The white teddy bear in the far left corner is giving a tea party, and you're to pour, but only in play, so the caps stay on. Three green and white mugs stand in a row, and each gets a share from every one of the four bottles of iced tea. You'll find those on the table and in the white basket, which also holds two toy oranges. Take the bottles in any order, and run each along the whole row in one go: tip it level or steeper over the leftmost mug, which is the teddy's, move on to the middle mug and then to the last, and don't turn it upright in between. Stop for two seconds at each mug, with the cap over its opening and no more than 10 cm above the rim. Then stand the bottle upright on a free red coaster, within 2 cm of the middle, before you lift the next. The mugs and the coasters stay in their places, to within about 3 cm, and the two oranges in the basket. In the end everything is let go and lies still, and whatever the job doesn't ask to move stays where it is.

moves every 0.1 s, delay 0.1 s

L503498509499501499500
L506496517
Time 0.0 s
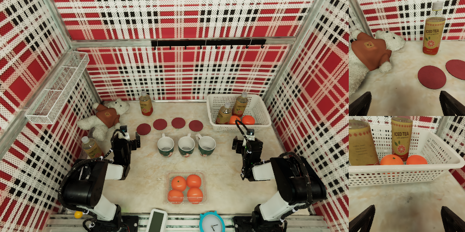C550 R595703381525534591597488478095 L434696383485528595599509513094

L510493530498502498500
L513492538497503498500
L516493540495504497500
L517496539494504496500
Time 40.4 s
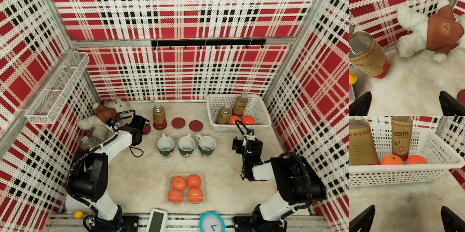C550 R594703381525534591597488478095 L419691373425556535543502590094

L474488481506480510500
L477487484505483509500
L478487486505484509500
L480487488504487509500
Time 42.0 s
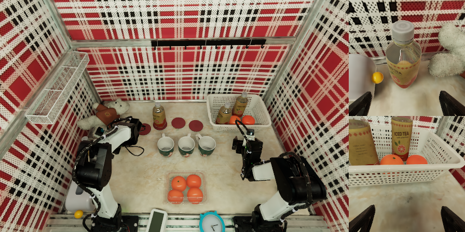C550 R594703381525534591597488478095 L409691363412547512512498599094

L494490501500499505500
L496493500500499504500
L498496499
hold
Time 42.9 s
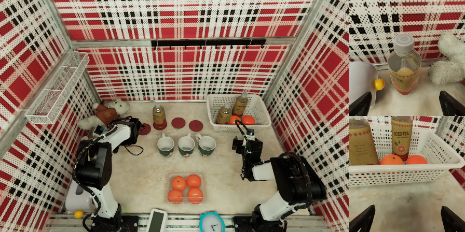C550 R594703381525534591597488478095 L407688363410542511511498599094

L476515503
L470518503
L470514506502502498500
L471510510504503498500
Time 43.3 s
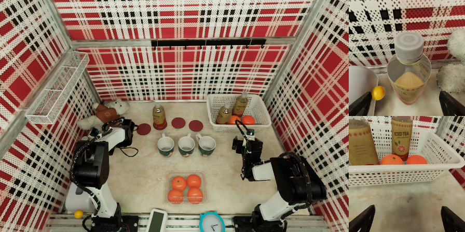C550 R594703381525534591597488478095 L397695362410542506508503600094

L475507512505504498500
L477507511505504498500
L483505511505505498500
L487503511505505498500
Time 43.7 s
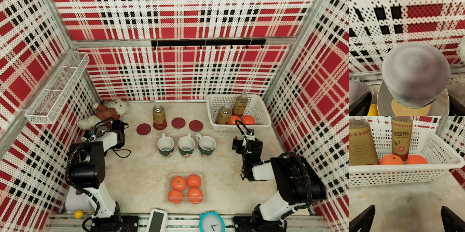C550 R594703381525534591597488478095 L388698363409542506507503600094

L494500510505505498500
L498498509505504498500
L501497507505503498500
L502498504504503498500
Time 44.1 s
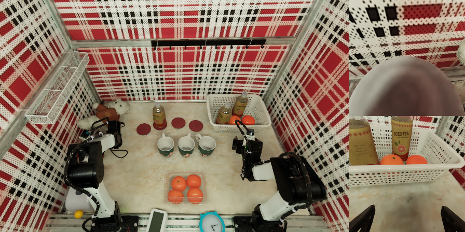C550 R594703381525534591597488478095 L386699364409541507509502600094

L502498503504503498500
L502499503503502498500
L502498502503502498460
L501497503503501498460
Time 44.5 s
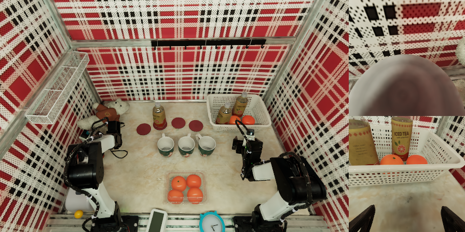C550 R594703381525534591597488478095 L386699364410542509511501599074

L501498501502501499460
L500498501502500500460
L499498500501500500460
L499498501501500500460
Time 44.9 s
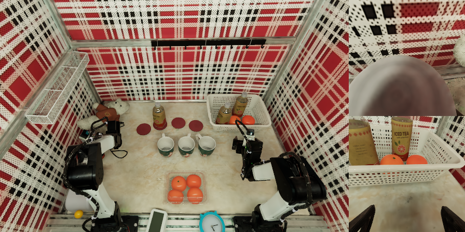C550 R594703381525534591597488478095 L387699365410543511512500599073

L499482501502499501490
L499467502502499502490
L500452503502500504490
L501441507502501506490
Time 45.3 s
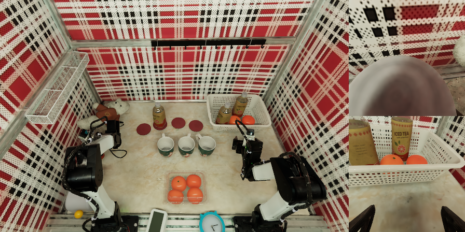C550 R594703381525534591597488478095 L387694365411544511512499599073

L508443508497504508490
L514449507491507510490
L522457507485511513490
L526461508482513515490
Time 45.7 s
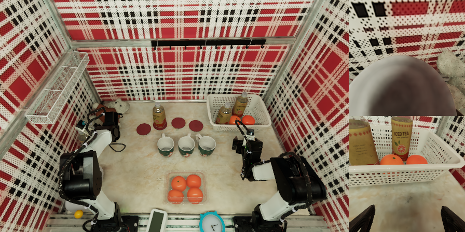C550 R594703381525534591597488478095 L391680368410541518520502598073

L527463509482513516490
L527463511482513517490
L527465510482513517490
L528467509482513518490
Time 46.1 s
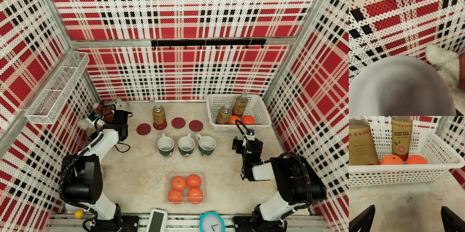C550 R594703381525534591597488478095 L401675371410535527536524590073

L528470508482513518490
L529472507483513518490
L528476506484513518490
L528479505484512518490
